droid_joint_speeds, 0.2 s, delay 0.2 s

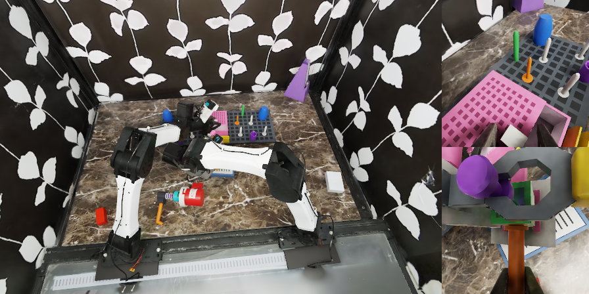R joints 62 117 99 -62 34 103, 275 35 124, 54 -14 -83, -60 -76 -26, 13. L joints -25 130 86 10 30 18, 501 -21 79, 45 -76 -48, -86 -51 1, 37. Camera -160 3 880, 55 -4 -84, -9 -100 -1

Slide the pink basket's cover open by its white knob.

[-0.06, -0.52, -0.75, 0.68, -0.19, -0.85, 1.00, 0.00, 0.00, 0.00, 0.00, 0.00, 0.00, 0.60]
